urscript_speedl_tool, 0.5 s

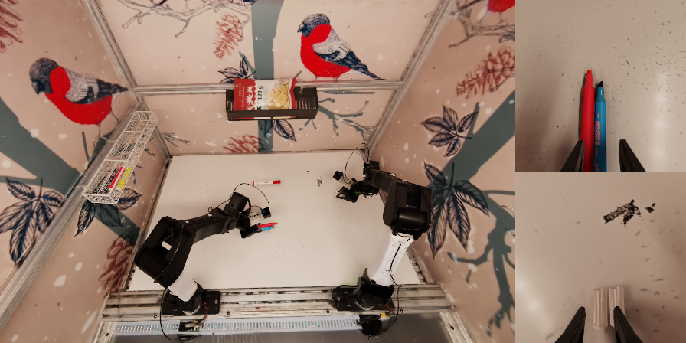R 390 853 557, -41 86 31, 58 -1 81, 28. L -6 833 382, 60 78 18, 23 4 -97, 30. Camera 881, -1 77 64, 100 1 0

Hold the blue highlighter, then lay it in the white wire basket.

speedl(in_tool([0.000, 0.000, 0.001, 0.00, 0.00, 0.00]), a=5) # right
rq_move(178) # right
speedl(in_tool([0.000, 0.001, 0.000, -0.01, -0.01, 0.01]), a=5) # left
rq_move(171) # left
